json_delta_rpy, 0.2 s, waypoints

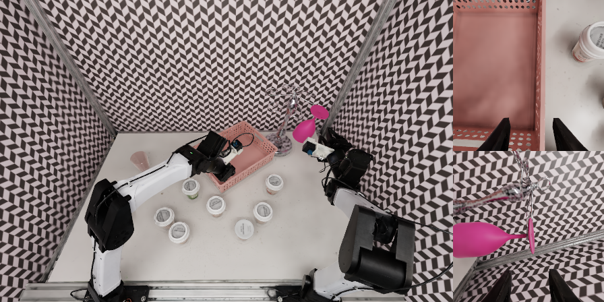R 467 -408 265, 100 6 5, -3 -27 96, 40. L 405 -57 140, 39 -46 -80, -78 -63 -3, 43. Camera -44 -55 793, 64 1 -77, 0 -100 -1

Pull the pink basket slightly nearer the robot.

{"right": {"position": {"x": 8.7, "y": -7.2, "z": 4.5}, "rotation": {"roll": -6.3, "pitch": 1.1, "yaw": 1.5}, "grip": 0.43}, "left": {"position": {"x": -7.3, "y": -8.0, "z": -6.1}, "rotation": {"roll": 1.4, "pitch": 2.5, "yaw": -2.5}, "grip": 0.45}}
